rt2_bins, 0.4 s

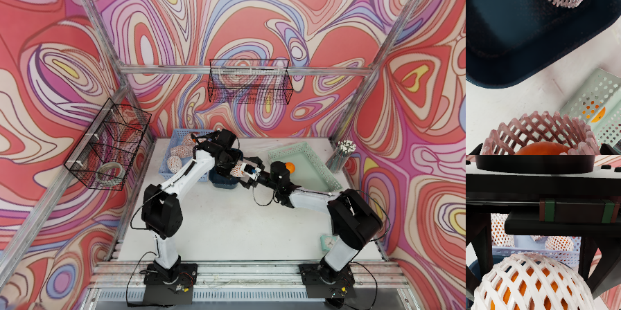R 375 26 193, 55 82 -14, 77 -43 47, 91. L 390 59 184, 34 -33 -88, 78 -42 46, 72. Camera -116 64 882, 64 0 -77, 0 -100 0

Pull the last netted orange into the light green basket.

0 129 127 128 128 128 127 0 128 127 128 128 128 128 84
